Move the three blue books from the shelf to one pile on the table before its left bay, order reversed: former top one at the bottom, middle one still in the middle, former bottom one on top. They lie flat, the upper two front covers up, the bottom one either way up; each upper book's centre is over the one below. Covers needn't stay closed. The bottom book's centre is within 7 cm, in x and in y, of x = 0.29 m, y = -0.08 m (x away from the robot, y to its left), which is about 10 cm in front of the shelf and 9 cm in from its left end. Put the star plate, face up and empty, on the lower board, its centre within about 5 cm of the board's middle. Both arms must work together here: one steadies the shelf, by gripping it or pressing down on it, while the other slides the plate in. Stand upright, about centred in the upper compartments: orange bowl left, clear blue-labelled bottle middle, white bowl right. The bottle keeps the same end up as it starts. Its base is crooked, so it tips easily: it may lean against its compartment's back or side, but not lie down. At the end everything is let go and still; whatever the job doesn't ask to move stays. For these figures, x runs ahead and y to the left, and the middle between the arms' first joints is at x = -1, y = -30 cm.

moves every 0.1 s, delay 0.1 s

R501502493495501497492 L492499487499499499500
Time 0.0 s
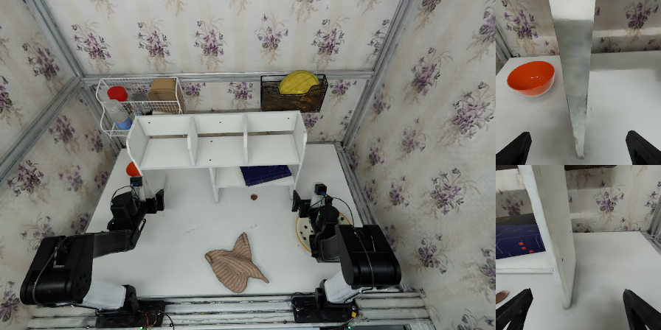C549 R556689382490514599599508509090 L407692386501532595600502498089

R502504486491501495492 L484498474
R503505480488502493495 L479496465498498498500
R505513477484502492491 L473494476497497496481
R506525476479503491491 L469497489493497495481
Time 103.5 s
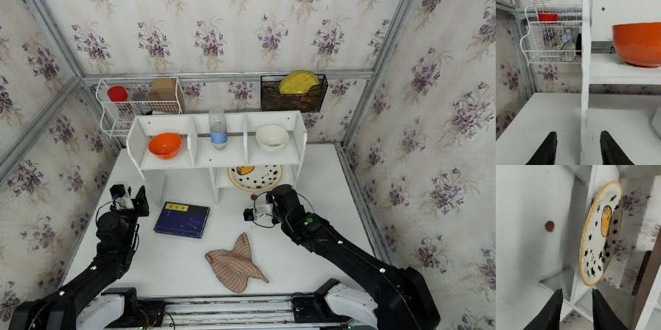C549 R519678368475555580483416552028 L406668373493500600600500507039

L505517495495503500500
L505515496495503500500
L505512497496503500500
L504505498
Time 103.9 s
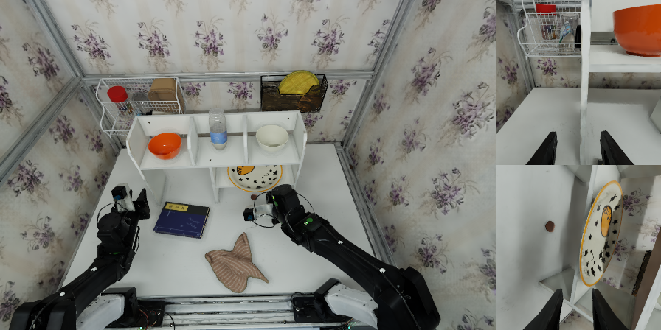C549 R519678368475555580483416552028 L406671372493503600600500507039

L503502499
L502501499
hold
hold
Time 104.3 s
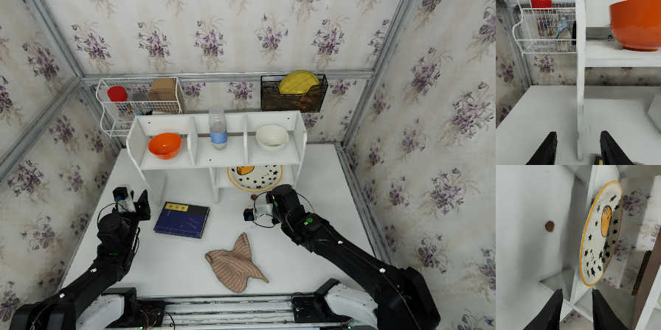C549 R519678368475555580483416552028 L407672371495505600600500505039

hold
hold
hold
hold
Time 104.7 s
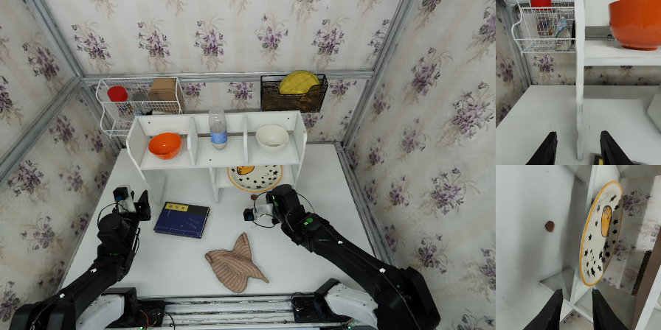C549 R519678368475555580483416552028 L407672371495505600600500505039

hold
hold
hold
hold
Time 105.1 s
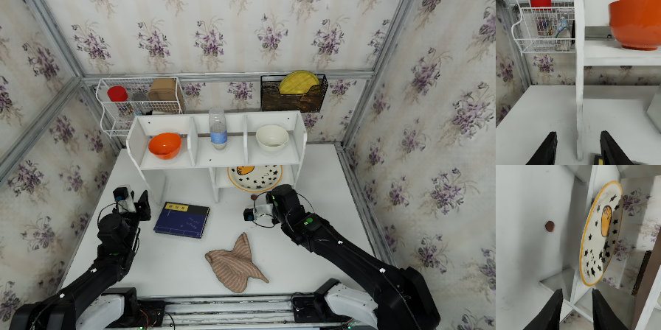C549 R519678368475555580483416552028 L407672371496505600600500504039

hold
hold
hold
hold
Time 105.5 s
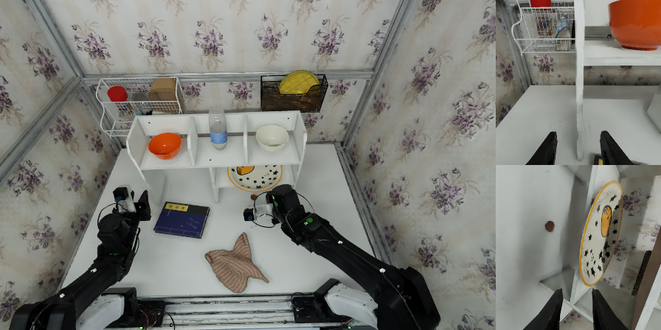C549 R519678368475555580483416552028 L407672371496505600600500504039

done
